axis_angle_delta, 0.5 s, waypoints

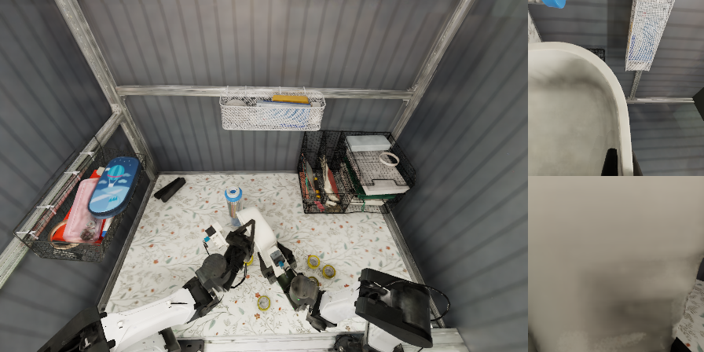R 258 -1 156, 88 47 -5, 47 -87 17, 64. L 291 55 271, 90 -44 6, -4 6 100, 4. Camera -53 37 871, 67 -3 -74, -3 -100 2

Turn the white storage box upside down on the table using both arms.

right position: 0.2 -0.2 1.2; rotation: -0.75 -0.66 -0.05 10.9; gripper: 2.2
left position: -0.9 1.4 0.8; rotation: -0.79 -0.60 -0.13 11.3; gripper: 4.0
